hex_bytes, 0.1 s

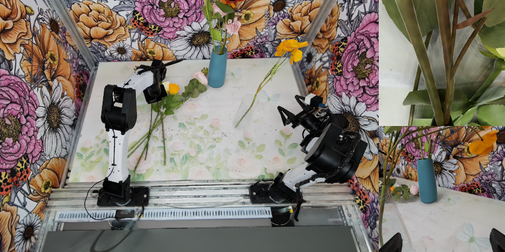R 384 702 483, -54 0 84, 84 1 54, 95. L -184 866 620, -6 99 15, 94 1 34, 1. Camera 888, -2 88 48, 100 2 0

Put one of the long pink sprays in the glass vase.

8008008008008008000168067F87107E889281DFFF
